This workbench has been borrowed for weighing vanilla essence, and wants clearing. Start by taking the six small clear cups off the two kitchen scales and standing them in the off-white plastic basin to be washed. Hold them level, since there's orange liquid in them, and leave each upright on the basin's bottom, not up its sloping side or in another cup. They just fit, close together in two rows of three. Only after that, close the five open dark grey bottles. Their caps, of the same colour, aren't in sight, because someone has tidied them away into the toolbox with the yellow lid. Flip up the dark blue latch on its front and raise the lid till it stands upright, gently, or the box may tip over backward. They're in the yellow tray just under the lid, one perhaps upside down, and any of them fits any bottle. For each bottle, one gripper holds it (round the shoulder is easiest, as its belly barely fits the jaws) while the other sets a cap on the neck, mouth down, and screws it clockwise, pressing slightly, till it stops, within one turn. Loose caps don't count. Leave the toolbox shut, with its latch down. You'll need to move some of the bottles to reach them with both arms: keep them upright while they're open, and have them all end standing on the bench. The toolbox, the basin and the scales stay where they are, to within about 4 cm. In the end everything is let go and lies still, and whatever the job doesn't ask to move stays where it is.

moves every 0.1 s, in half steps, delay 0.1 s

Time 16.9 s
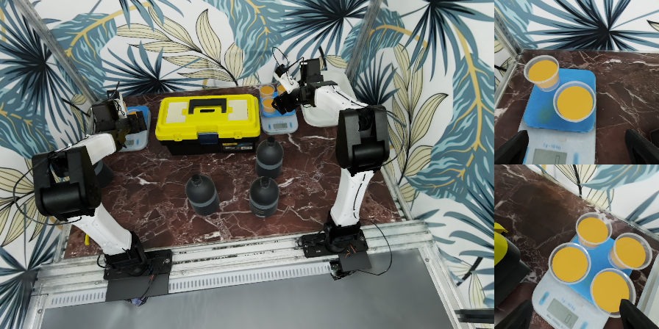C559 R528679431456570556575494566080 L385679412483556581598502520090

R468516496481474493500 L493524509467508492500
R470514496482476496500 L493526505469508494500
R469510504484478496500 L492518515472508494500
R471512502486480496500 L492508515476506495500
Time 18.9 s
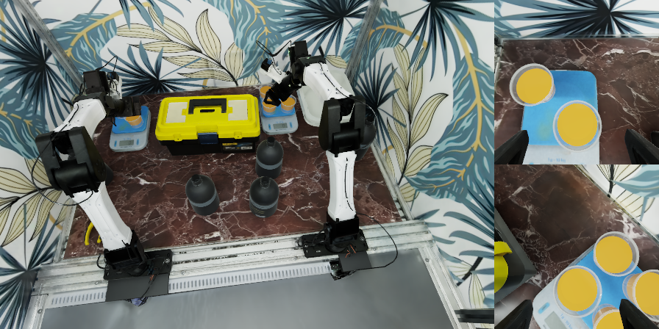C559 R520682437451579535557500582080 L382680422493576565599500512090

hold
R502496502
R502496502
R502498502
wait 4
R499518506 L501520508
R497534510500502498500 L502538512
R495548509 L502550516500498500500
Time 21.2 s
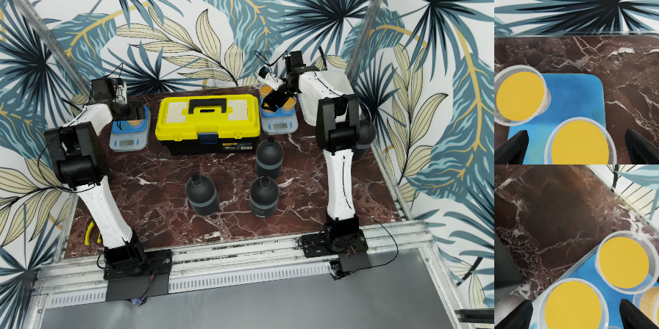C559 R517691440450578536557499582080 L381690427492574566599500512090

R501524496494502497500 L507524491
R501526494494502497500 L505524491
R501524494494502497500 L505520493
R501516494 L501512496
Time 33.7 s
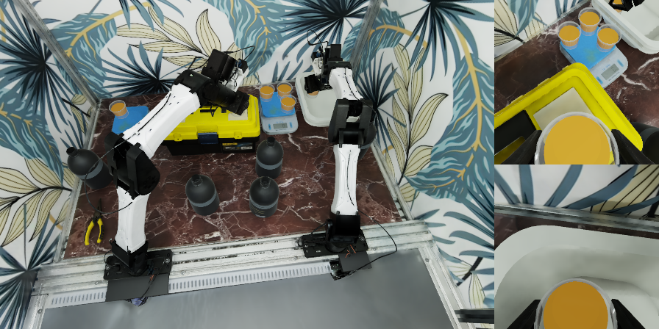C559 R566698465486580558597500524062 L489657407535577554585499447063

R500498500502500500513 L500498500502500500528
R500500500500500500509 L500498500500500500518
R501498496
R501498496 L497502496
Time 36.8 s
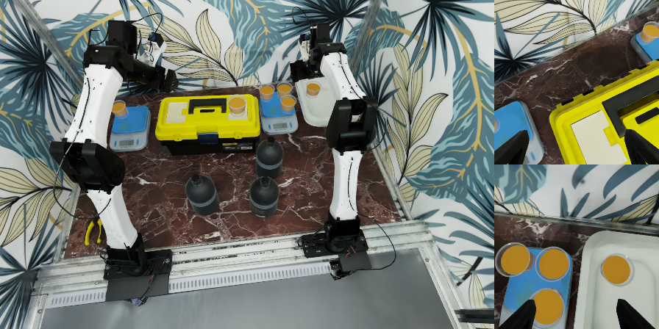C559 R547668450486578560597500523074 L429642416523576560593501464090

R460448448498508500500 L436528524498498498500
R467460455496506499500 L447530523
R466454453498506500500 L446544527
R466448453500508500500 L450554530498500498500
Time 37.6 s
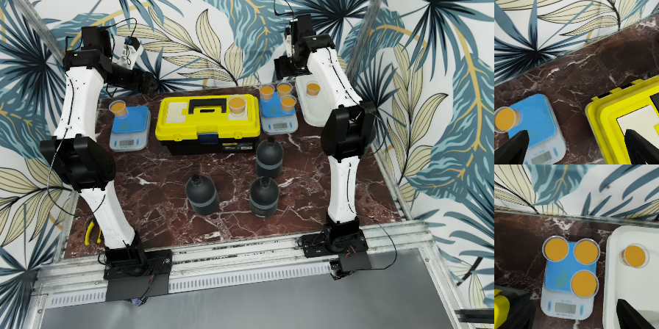C559 R532655438487579560598500521074 L409647420519576562595501469090

R453448443502510500500 L439566532499498496500
R464456453502508500500 L450562528
R464460451502508500500 L448562526
R464466451504510501500 L450560530498500498500
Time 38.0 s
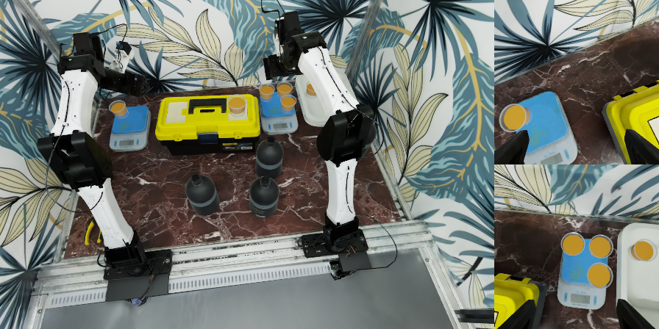C559 R522649431487579560598500521074 L399654423518576562596501472090

R455468444504512501500 L439564532500498498500
R462474451504508501500 L448558526
R460484450502508500500 L446560525
R464496451500512498500 L446560525499500496500
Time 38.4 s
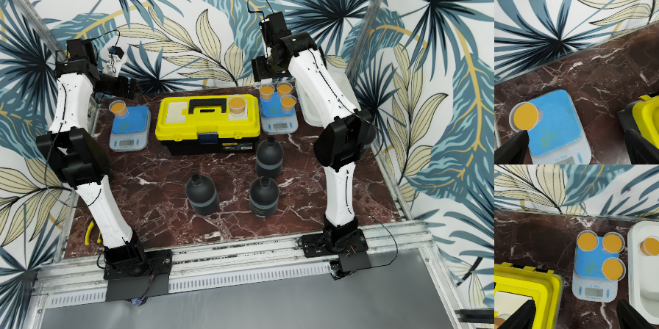C559 R512645423487577562598501520074 L390659426515576563597502474090

R457502444500512498500 L438566530499498496500
R466502453500510498500 L448554526
R464498453500510500500 L446546527
R466492455502512500500 L446538529504500499500
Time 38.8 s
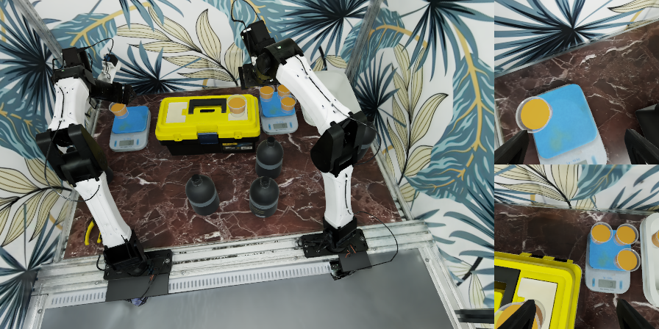C559 R504646416488578561598500519074 L382667427515578561597500476090

R460494448502512498500 L439538534506498499500
R466492455502510498500 L448540528
R473492460502510498500 L453544522
R486492472504512499500 L461538521503500496500
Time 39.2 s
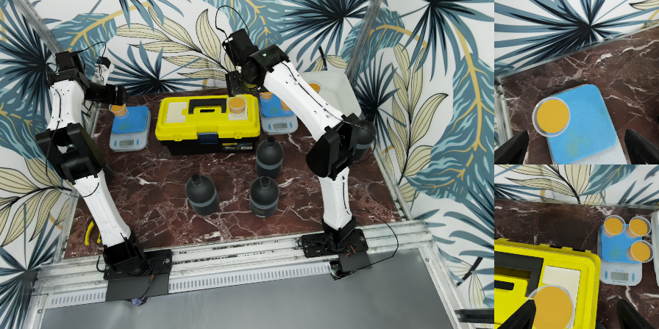C559 R494646408489578561598501518074 L373672430512577562598501479090

R489490478504512499500 L465532522
R487492478504510499500 L469530520
R488494482502508498500 L473528519503500496500
R494500487502508498500 L480526516
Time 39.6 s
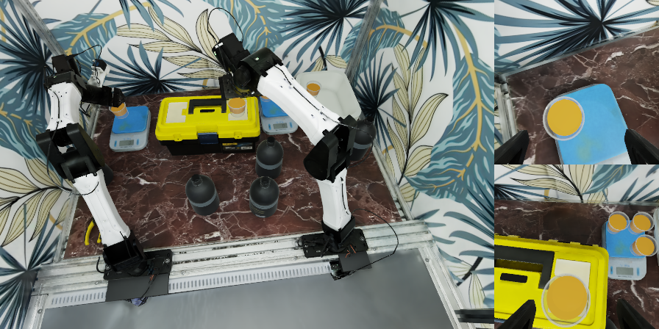C559 R491645404489577563599501515074 L368675432512577563598501480090

R495504491501508496500 L482526514
R495508493501506496500 L482526514
R493508493501506496500 L480526514
R491514493501506494500 L480530512499500496500
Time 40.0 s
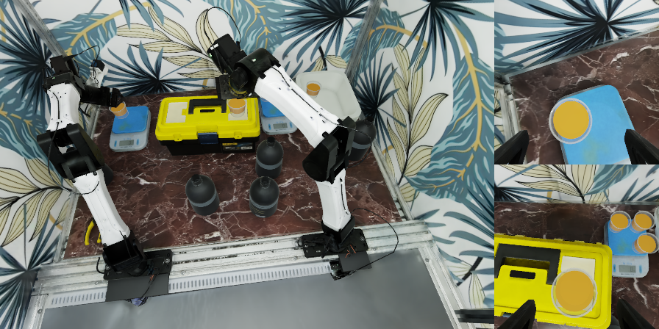C559 R489643402489576564599502514074 L366676433511576564598502480090

R495514495499506494500 L485530506
R498516500499504494500 L494528503497500496500
R503518504499504494500 L498526502497502496500
R505518507499504494500 L498524502497502496500
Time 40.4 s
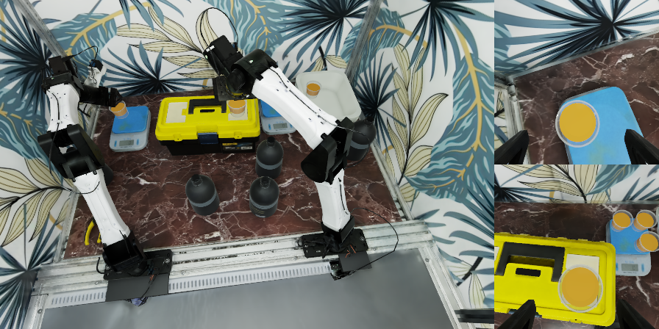C559 R488643401489576564599503514074 L364676434511576564598502481090

R505518505499504494500 L498526502497502496500
R505518507499504494500 L498524502497500496500
R505518505499504494500 L498522502
R503518504499502494500 L498516500
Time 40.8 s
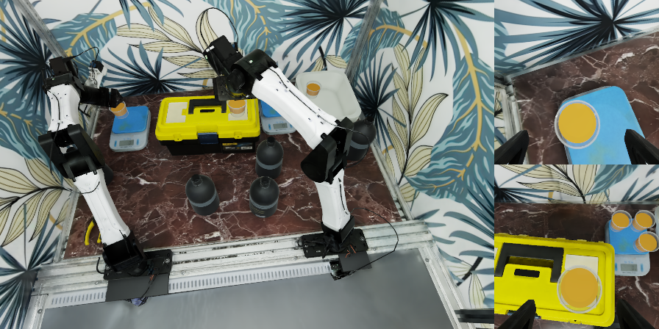C559 R488643401491576564599502513074 L364679434512576564598501480090

R504514503 L498506500
R502510500
R500504500
hold
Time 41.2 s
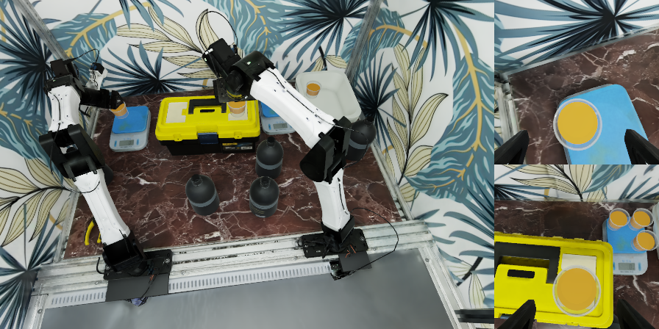C559 R488645401493577564599500512074 L363680434512577563598500480090

hold
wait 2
R499522508500500502514 L503518508
R500538512500500502514 L506536513
R500544516500502502507 L508550517500502498500
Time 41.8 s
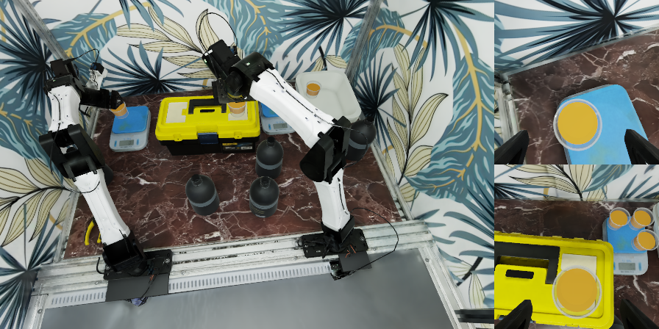C559 R488651401495578562599497512087 L363680435512576564598501480090

R498510514505500507500 L510550513
R496488518511500511500 L508546513
R498490516509500511500 L510542513
R500490514507500511500 L511542511
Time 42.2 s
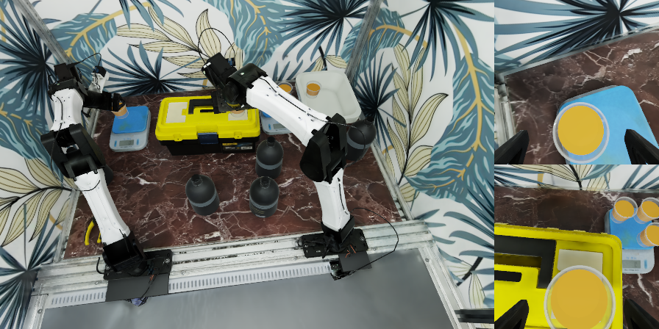C559 R487658403496579561599496512088 L363685436512576564598500480090

R502482512509500511500 L511542511
R500480512509498511500 L511544508
R501482508507498509500 L511542508
R501476508507498511500 L513540508
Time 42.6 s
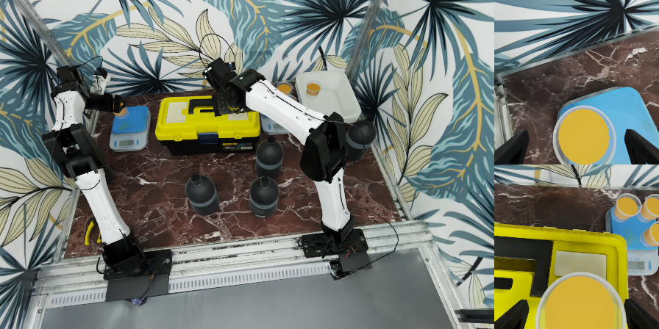C559 R487662404497579561599496511088 L362688437512576564598500481090

R501474508507498511500 L513538510
R501472506507498511500 L511534508
R502468502507498511500 L512530504
R502464502507498511500 L510524501
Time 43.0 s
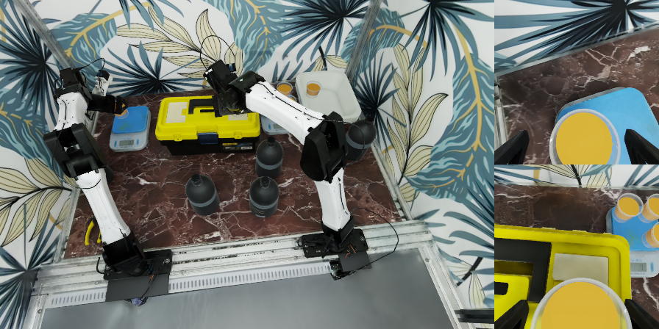C559 R487663405496579562599496511088 L363690438513576564598500480090

R502464500505498509500 L510520501
R502462500505498509500 L510520501
R502462500505498509500 L510520501
R502462500505498509500 L510518501
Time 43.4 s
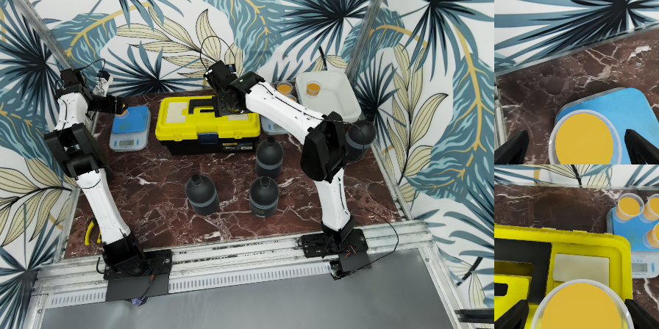C559 R487663405496578562599497511088 L363691438513576564598500480090

R502468500505498509500 L508514499
R500480500503498506500 L504510499
R496492501 L498504500
R496506501 L496498501
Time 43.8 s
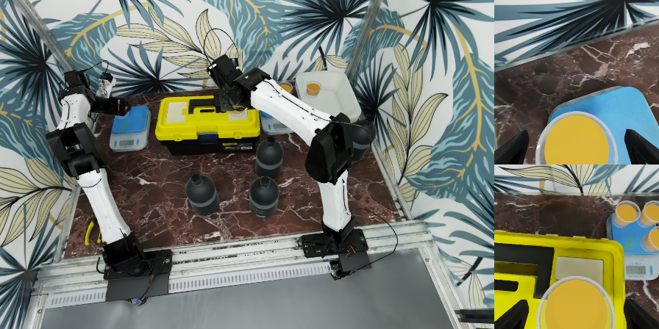C559 R488657405492576564599501512088 L365694438514577563598499480090

R496510501 L496496501
R498510502 L498492502
R498510502 L498492502
R498508502 L498492502
R498510502 L498492502
R498510500 L498492502
R498510502 L498492502
R500510500 L500492502
R500508500498500498494 L500492502502500502494
R500508500498500498494 L500494502502500502494
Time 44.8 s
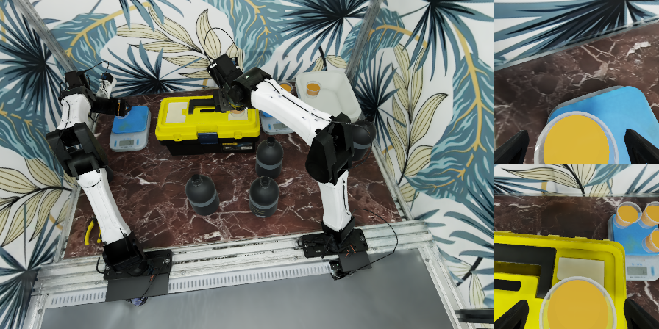C559 R488657405491576564599501512086 L364694438514577563598499480088

R500508500498500498489 L498494502500498502489
R500506500500500498489 L498494500500498502489
R500502500500502498489 L498494500500500500489
R502500500500502500489 L500500498500500500489
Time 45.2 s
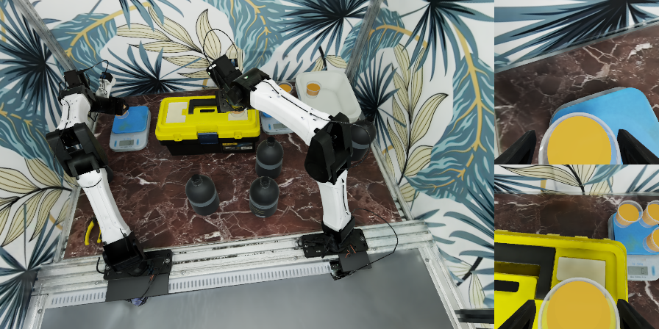C559 R487659405492577563599501512071 L364693438513576563598500480072

R504500501500502500489 L502500498500500500489
R504498501500502500489 L502502498498500500489
R502498498500502500489 L500502498498500500489
R502498498500500500494 L501502496498500500489
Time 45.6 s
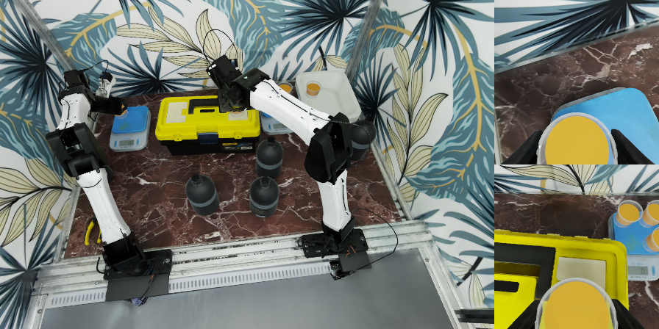C559 R487659405492577563599500512062 L364693439513576563598500480062

R502498500500500500494 L500502498500500500494
R502498500500500500494 L500502498500500500494
R500498498500500500504 L504472497500500500494
L506442497500500500504
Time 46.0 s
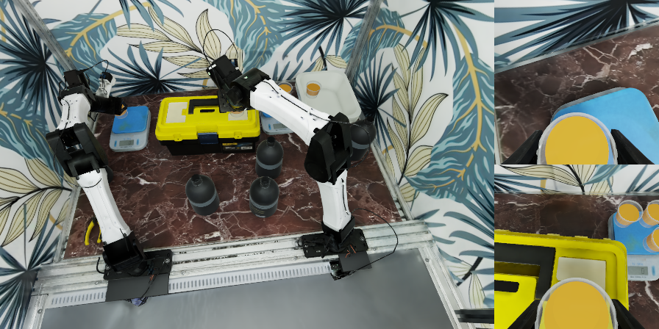C559 R487659405492577563599500512062 L364693438513576563598500480062

L509424495
L529416494504502501500
L553436483500504500500
L570444471494506497500
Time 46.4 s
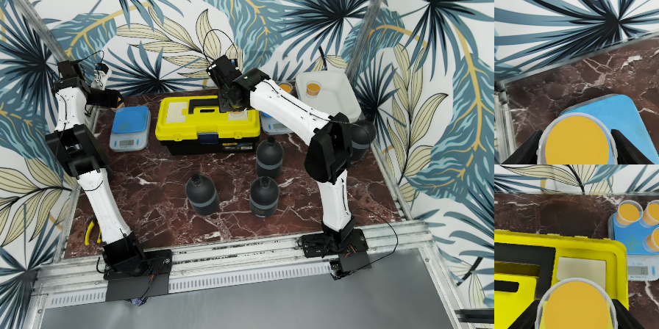C559 R487659405492577563599500512062 L365684439512576564598501480062

L555440479
R508464503 L565408478506506501500
R513430506 L581396470506506501500
R538432519 L585396465506506501500
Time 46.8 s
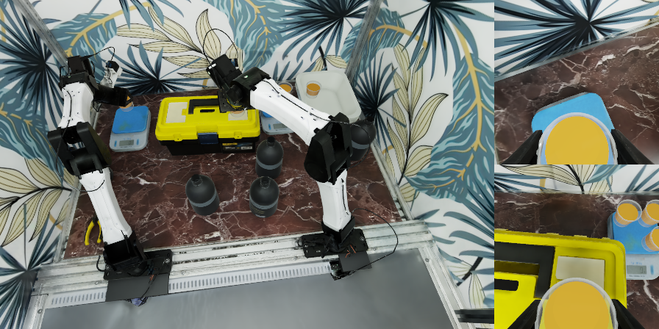C559 R488656405492577563599500512062 L377679436516578561597499476062

R563462530 L581396470508506501500
R585502531495500493500 L578408472506506501500
R562504518495496495500 L549440476
R554486515500492500500 L546448474500502500500
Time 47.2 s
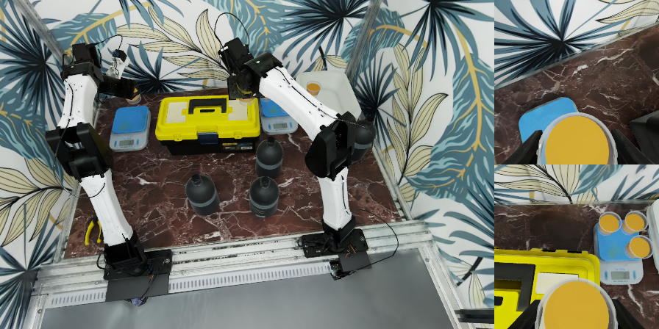C559 R498652412496577563600499508062 L391665433518576562596501471062

R554472519503492504500 L548444472
R563470526505492507500 L559432467500502500500
R549468527507494509500 L546430474
R549472529509492507500 L554418475506504501500
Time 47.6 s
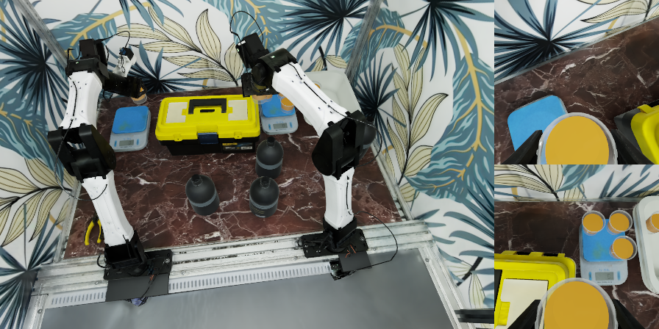C559 R509653415498579561600497507062 L398663430520578559595499470062

R549474529509490507500 L556410475508504501500
R556474534507490507500 L562406470508504501500
R543470528509490507500 L544418473508502501500
R546470530509492507500 L550418470508502499500
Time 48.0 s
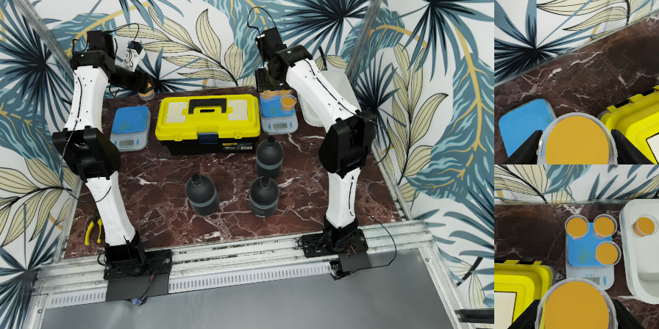C559 R521654421498580560600497506062 L409654427522578558594499466062

R544472532511490508500 L554422469508502499500
R554474537511490508500 L565420466506504499500
R541476529511490508500 L548426472508502501500
R544484532509492505500 L556432471508504499500
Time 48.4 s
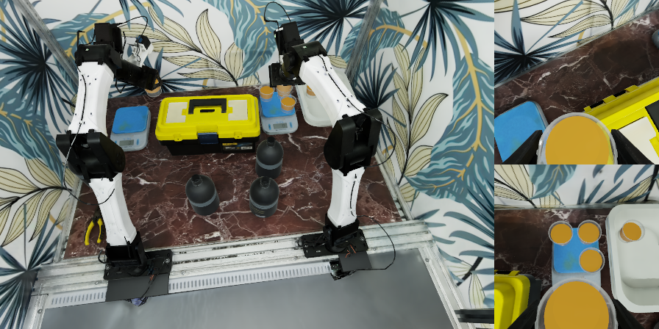C559 R532653426498579561600498506062 L419646424524577559593500463062

R542492534509490505500 L560452470
R551498539507490505500 L571458465502504500500
R536500533507490505500 L552456471
R541514538505492505500 L558458469506502499500
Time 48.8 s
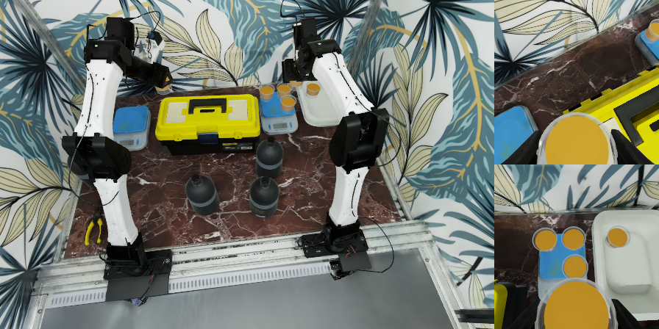C559 R542653430498578562600498506062 L430645421526579556591499459062

R539526541505490505500 L560460470508502499500
R546540548503488504500 L569464467510502499500
R531538540503490504500 L549466478512500500500
R537538541504490503500 L557474483512500498500
